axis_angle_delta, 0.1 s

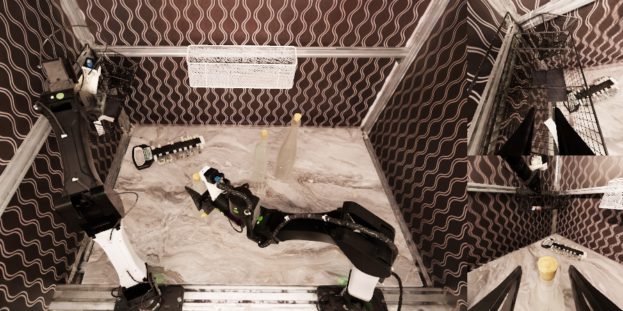R 277 163 250, 64 77 -3, 77 -64 0, 68. L 495 489 381, 78 21 -59, 0 -94 -33, 32. Camera -125 54 892, 62 0 -79, 1 -100 0

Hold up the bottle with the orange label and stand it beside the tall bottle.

right position: 0.2 0.1 -1.1; rotation: -0.92 0.39 -0.02 1.4; gripper: 2.8
left position: -2.2 -2.2 3.2; rotation: 0.33 -0.95 0.01 6.2; gripper: 3.2
